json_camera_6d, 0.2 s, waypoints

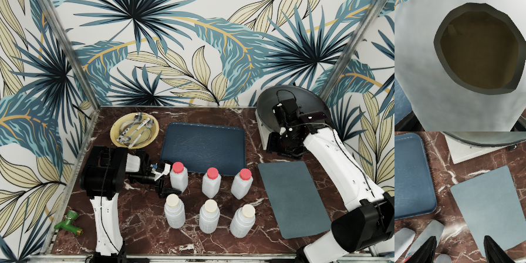R 286 71 794, 7 36 93, 96 22 -16, 58. L -71 196 905, 99 13 4, -8 80 -59, 91. Camera 884, 1 -61 -79
{"right": {"position": [0.286, 0.071, 0.794], "rotation": [0.259, -0.906, 0.333, 0.963, 0.217, -0.159], "gripper": 0.058}, "left": {"position": [-0.071, 0.196, 0.905], "rotation": [0.104, -0.580, -0.808, -0.080, 0.805, -0.588], "gripper": 0.091}}

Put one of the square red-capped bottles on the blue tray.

{"right": {"position": [0.286, 0.072, 0.794], "rotation": [0.259, -0.906, 0.335, 0.963, 0.217, -0.159], "gripper": 0.058}, "left": {"position": [-0.071, 0.198, 0.902], "rotation": [0.104, -0.599, -0.794, -0.079, 0.791, -0.607], "gripper": 0.091}}
